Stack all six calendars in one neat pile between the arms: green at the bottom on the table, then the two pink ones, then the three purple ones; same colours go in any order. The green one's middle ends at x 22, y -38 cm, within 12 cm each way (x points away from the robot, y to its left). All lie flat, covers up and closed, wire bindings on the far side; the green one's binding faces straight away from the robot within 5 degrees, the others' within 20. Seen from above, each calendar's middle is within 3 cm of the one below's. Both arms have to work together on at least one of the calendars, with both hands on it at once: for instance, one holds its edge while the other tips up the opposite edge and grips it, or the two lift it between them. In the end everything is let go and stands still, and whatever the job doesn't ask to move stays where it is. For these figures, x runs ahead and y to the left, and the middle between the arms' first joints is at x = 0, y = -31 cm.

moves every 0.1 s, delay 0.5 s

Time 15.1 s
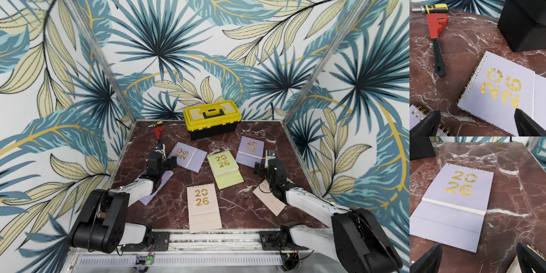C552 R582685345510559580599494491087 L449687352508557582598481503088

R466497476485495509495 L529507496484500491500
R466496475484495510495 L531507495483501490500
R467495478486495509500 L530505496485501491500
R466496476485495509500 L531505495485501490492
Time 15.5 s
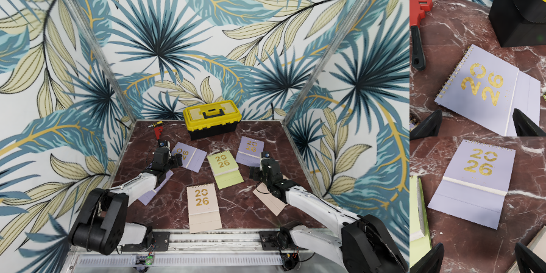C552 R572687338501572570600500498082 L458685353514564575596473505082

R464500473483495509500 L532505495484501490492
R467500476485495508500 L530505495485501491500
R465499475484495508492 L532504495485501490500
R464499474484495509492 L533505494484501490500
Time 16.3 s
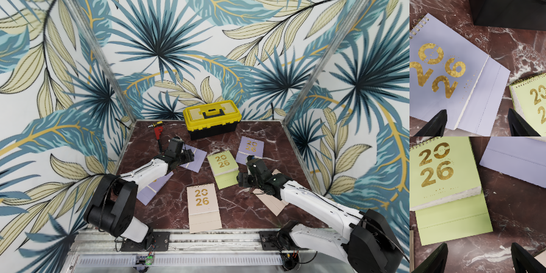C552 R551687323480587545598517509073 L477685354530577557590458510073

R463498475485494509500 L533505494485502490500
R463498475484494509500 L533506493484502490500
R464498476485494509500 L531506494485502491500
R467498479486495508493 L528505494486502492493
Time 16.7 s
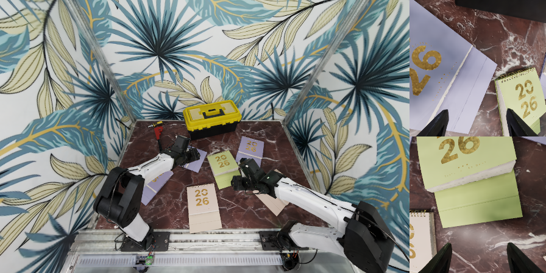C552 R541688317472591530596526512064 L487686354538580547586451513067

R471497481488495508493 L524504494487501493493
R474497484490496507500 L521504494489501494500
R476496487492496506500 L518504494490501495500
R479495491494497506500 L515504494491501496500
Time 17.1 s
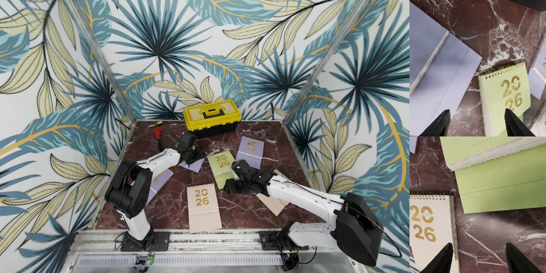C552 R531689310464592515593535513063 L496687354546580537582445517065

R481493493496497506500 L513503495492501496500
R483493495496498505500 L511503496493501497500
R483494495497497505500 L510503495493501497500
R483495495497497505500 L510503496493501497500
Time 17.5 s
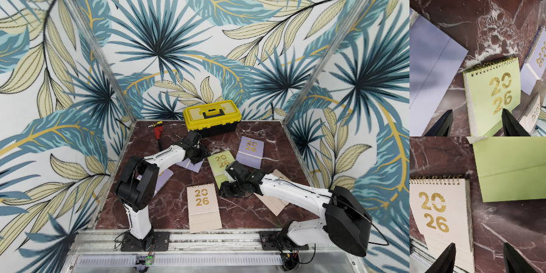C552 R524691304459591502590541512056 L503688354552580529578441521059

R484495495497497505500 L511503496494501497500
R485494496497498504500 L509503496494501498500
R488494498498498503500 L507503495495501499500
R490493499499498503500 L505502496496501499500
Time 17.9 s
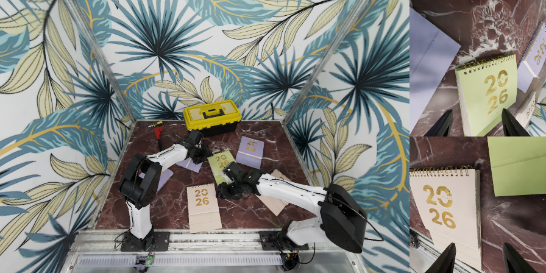C552 R521691301456590496589544511056 L507688354555579525576439524059

R491493499500499503500 L503503496496501499500
R492494499 L503503497496500499500
R492494500 L503503497496500500500
R494494500 L502503497
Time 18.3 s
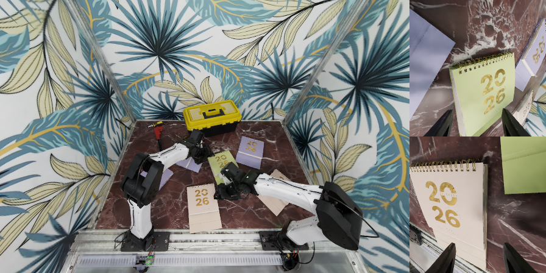C552 R519692300454589493588546511056 L509688354557579523575438525059

R496496501 L501501498
R498498500 L501500498
hold
hold
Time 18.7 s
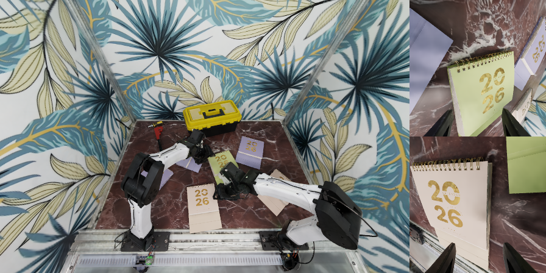C552 R518692299454588492588547511056 L509688354558579522574438526059

hold
hold
hold
R497503498500499500500
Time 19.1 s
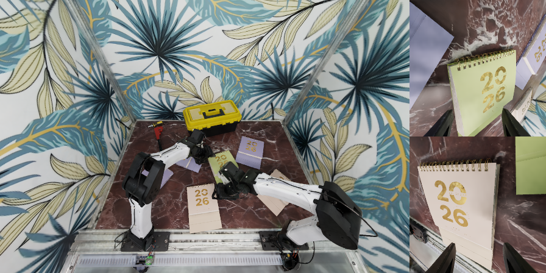C552 R516690300452587492587549511056 L510689353558579520575439527059

R494506496500498500500
R495512496
R498516498499499499500
R501518499
R504519498
R505519496
R506518496
R505516496
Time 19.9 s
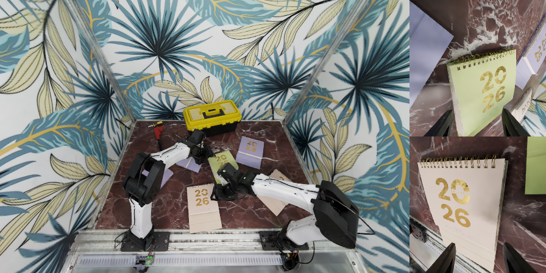C552 R515691299452587491586549513056 L510689353558579519575439527059

R504516496
R495511497
R486508497
R473503498500499500500
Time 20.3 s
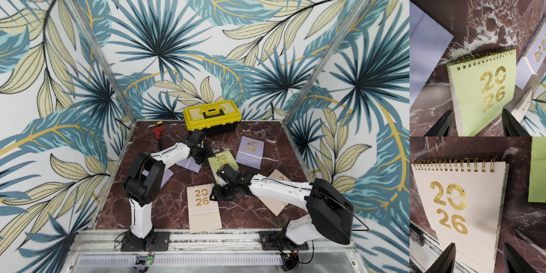C552 R514695299452587491586549513056 L510689353558579519575439527059

R462497502501500503500
R461497504502501503500
R463500505
R470503505
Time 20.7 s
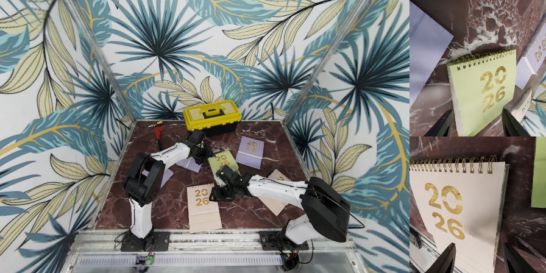C552 R513697299451587491586549513056 L510689353558579519575439527059

R475504505
R491505504501503497500
R505506503501503495500
R514500503501503496500
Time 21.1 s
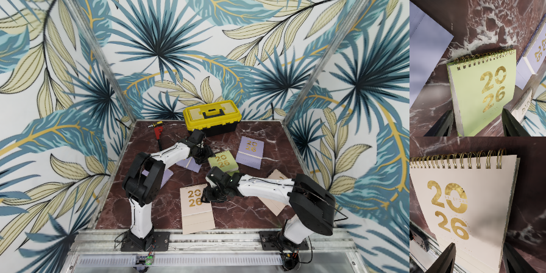C552 R501697297450586489585551515056 L510689353558579519575439527059

R519494502501502496500
R528489508501501497500
R536486514
R544487520 L499501500
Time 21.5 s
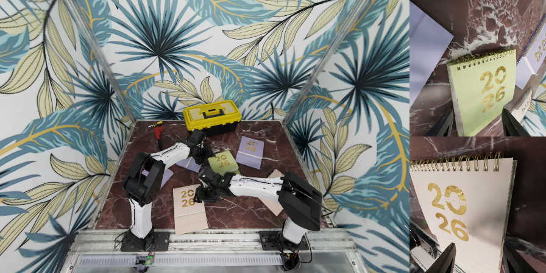C552 R494697298450586489585551515056 L510689353558579519575439527059

R548490520500498498500
R548493515499496498500
R547494513499495498500
R547493512499494498500
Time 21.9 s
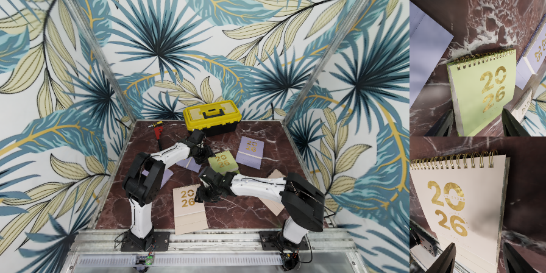C552 R496695298451586489585551514056 L510689353558579519575439527059

R547493513499494498500 L499501499
R536494506498494499500 L499501499
R533493508499493500500 L498502499
R533489512500493501500 L498502499
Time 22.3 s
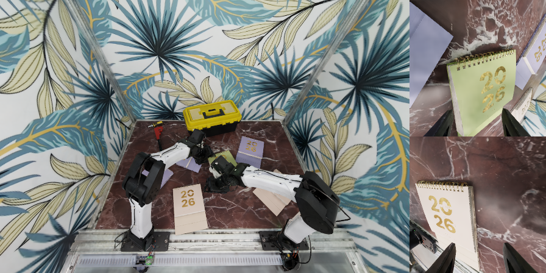C552 R508691308450586492585551512056 L510689353558579520574439527059

R536487519500494501500 L498502498
R530491514500495501500 L498502498
R529495513498494500500 L498502497
R529500512497493500500 L498501498
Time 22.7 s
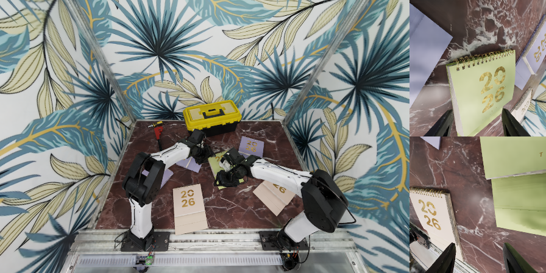C552 R520690315451587491586550512056 L510689353558579520574439527059

R533501519496493500500
R528502513496495500500
R524502514496494500500 L500498500
R521503516496493501500 L500499500
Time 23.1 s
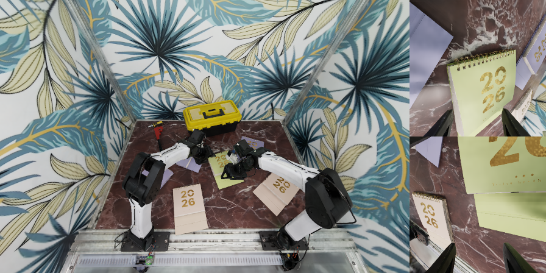C552 R528686323450586492585551514056 L510689353558579520574439527059

R522503525496493501500 L500499500501501499500
R520504517496495501500
R515504517495495501504 L500498499
R509504518494494501500 L500498499
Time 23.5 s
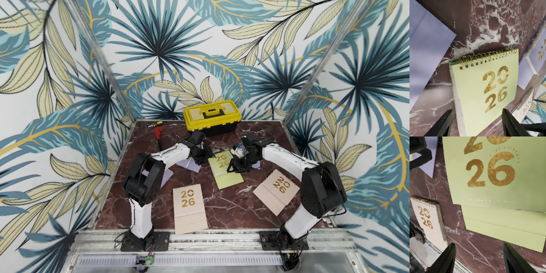C552 R536685331449586491584551517056 L510690352557580519575439527059

R504504528495494502500 L500498499
R505506518495495502500 L501497499
R505506512493496501500 L501496500
R503506508493496501500 L501496500
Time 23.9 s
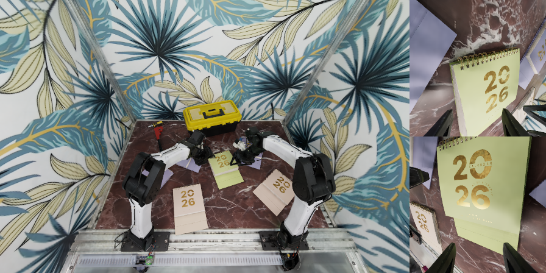C552 R542685343449585490583552521057 L510690352557580519575439527059

R500506511494497501500 L500496500
R501508506493497501500 L500497499
R501507501493498501500 L500497500
R502508499493498501500 L500497500
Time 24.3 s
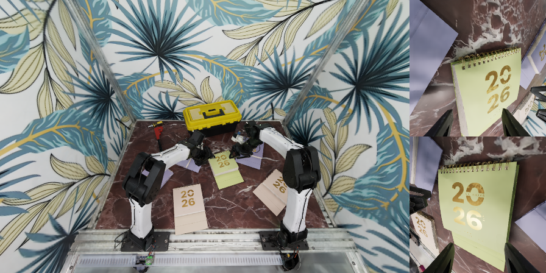C552 R542686354449585488581553525060 L509691352557580519575439526059

R502508497493499501500 L500497501
R502509497494499501500 L500498501
R502510497494499501500
R502510498494499501500
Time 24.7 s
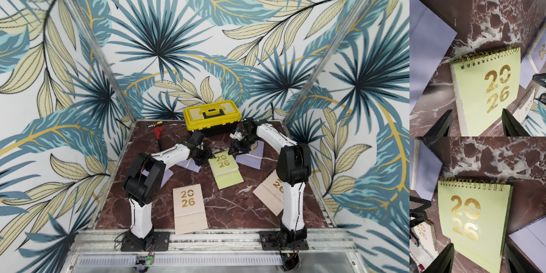C552 R541687360449585487580553527060 L510691352558579519575439526059

R502510499494499501500
R503509496494499501500
R504507492494499501500
R504505491494499501500
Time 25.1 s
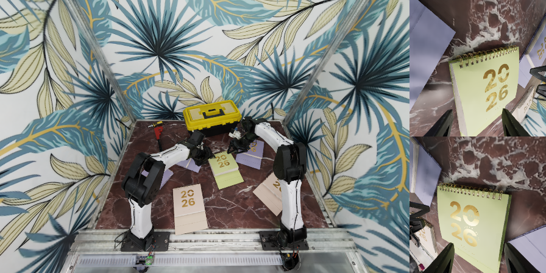C552 R540688363448584486580553527060 L510690352558579519575439526059

R504504491495499501500
R504505492495499501500
R504505492495500501500
R504505493495500500500
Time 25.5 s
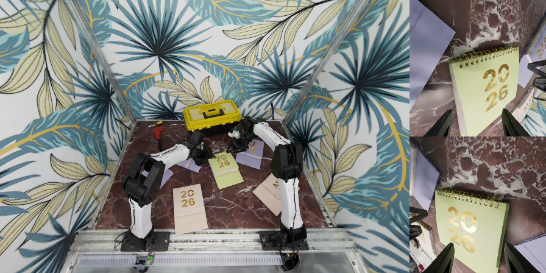C552 R539690365448584485580554527060 L510690352558579519575439526059

R504505494496500500500
R502504495
R501502497
hold
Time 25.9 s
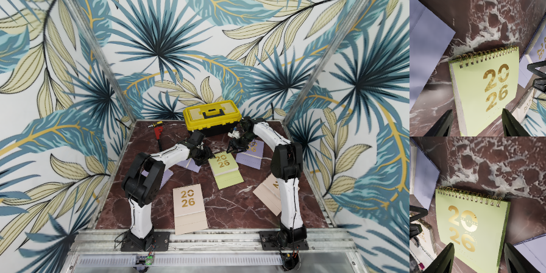C552 R539690364448584484579554527060 L510690352558579519575439526059

hold
hold
R501512501498501499500 L498512499499500501500
R501520503497501499500 L497522499497500502500
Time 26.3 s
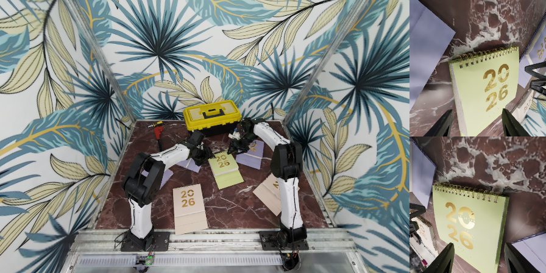C552 R540691363448583481579555526060 L510690352558579519575439526059

R501521503 L497524498497500502500
R501521503 L496532495496500503500
R500517503501501500500 L496538492495500503500
R500512504 L496538492494500503500
R499513504 L498536494495500503500
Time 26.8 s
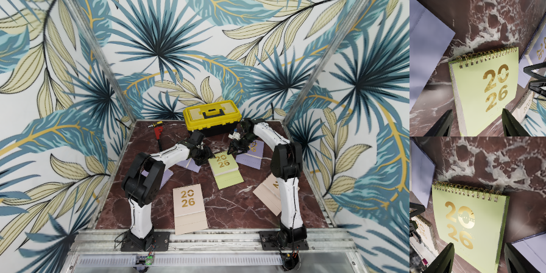C552 R540691363448583481579556525060 L510690352558579519575439526058

R499516503501500498500 L500531496496500503500
R500518502502500496500 L500528495496500503500
R497519502502500496500 L502526495496500503500
R495519501502500496500 L504525495495500503500
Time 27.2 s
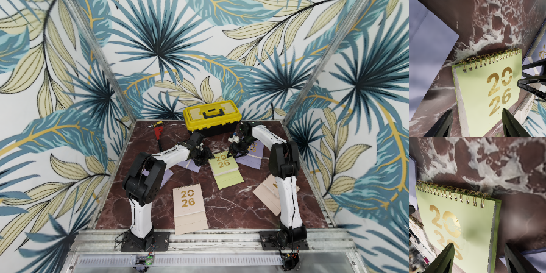C552 R541698361448582476579557522060 L509693352558579520574438526058

R494519500501499495500 L505524495495500503500
R492519500501499495500 L506521497496500503500
R490517499501499495500 L507519497496499503500
R490517499502498496500 L506519496496499503500
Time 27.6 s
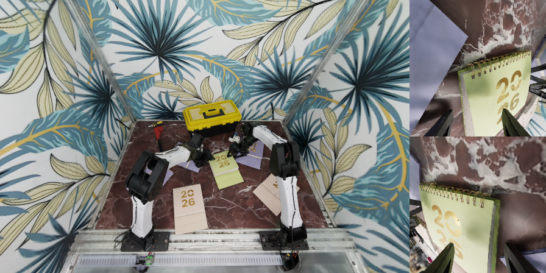C552 R541698362445580477578559520060 L509697352558579519574439526058

R490518499502498496500 L504519495495499503500
R491518499502498496500 L503519495495500503500
R493518499501498495500 L502519495495500503500
R493518499501498495500 L502519495495500504500
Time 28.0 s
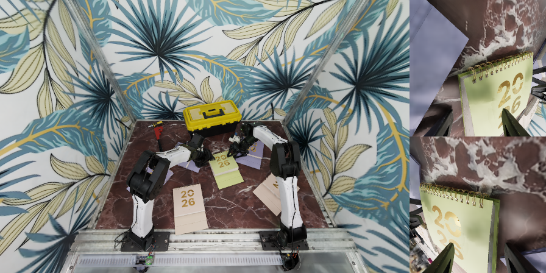C552 R541698362445580477578559519060 L510698353558579519574439526058

R493518499501498495500 L501519494495500504500
R493518499501498495500 L500519493495500504500
R493518498501497495500 L497519491495500504500
R493518499502497495500 L496518490495500504500
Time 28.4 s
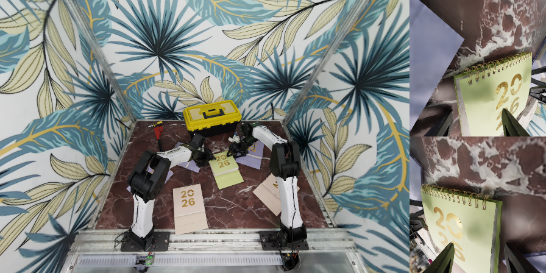C552 R540698362445580478578559519060 L511698353559579519574438526058

R493518499502497495500 L496518490495500504500
R490516498501497497500 L499515492496500502500
R487514497501497498500 L503511494498501500500
R485512496500497500500 L506507496499502498500
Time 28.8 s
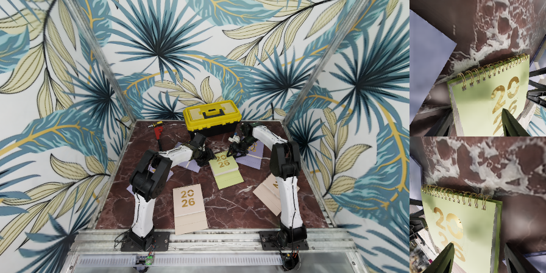C552 R540698362445580478578559519060 L512698355559578520574438526058

R484510495500497501500 L508503497501502497500
R485507495 L509500498501502497500
R484505494499497502500 L511497499502503496500
R484502494500498502500 L511494498502503495500
R484498493500498502500 L511491497502503495500
R483493487501499502500 L511484492503505495500
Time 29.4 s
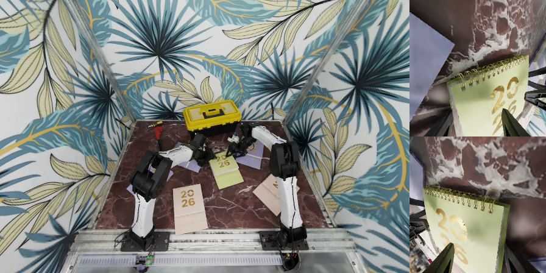C552 R539698362444580478578560520060 L513698355559578520574438526058

R483488481502500503500 L511478486504506494500
R483488469502502502500 L510478475504509494500
R483487460501504502500 L510478466504511494500
R485487457502506502500 L512477462504512493500
R487487460504507503500 L514477461505513493500
R486486477506506504500 L515477472505511492500
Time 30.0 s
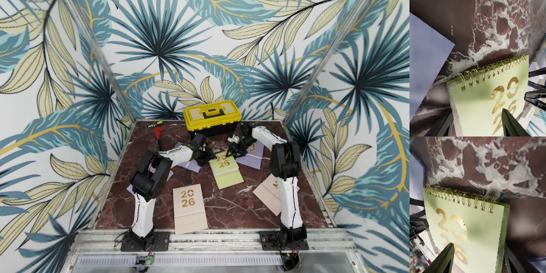C552 R539698362444580479578560520060 L513698355559578520574438526058

R488485480507506504500 L518476472506512492500
R490485479508507504500 L519476471506512491500
R491484478508506504500 L519476471506512491500
R493484475508507504500 L521476467505512491500
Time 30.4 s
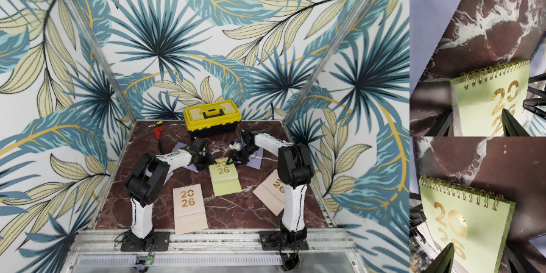C552 R539698346444580479579559515060 L512698345559579515576439522058

R495484477509507505500 L522476468506512490500
R495484480509506505500 L522475470506511490500
R497483480509506505500 L524475469505511490500
R498484484509506505500 L525475473505510490500
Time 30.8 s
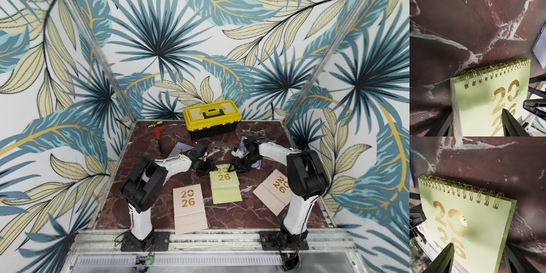C552 R540698334444581483581558509060 L513698335560580510578439516058

R497484487510506505500 L524475477506509490500
R497485491509505505500 L523475480506508490500
R495485497510504505500 L522475486506506490500
R494486502509503505500 L520475491505505490500
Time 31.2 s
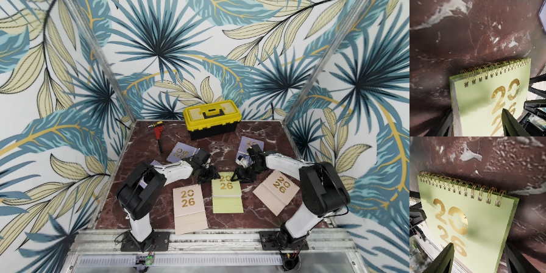C552 R543697322443581486582558503060 L516698324561579505579439510058

R494488508509503504500 L516479496505505491500
R493490513509504503500 L513483499504505492500
R494491515509504503500 L512485500504505493500
R495492516508504502500 L511488500503506494500
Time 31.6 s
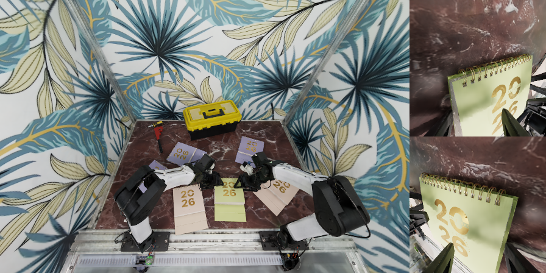C552 R546697313443581490582557499060 L520698316561579500579439504058

R496493516508504501500 L510491499503506494500
R496493515508504501500 L510491500502506494500
R499494515508503500500 L508492500502504496500
R501495514508503499500 L505492500501503497500
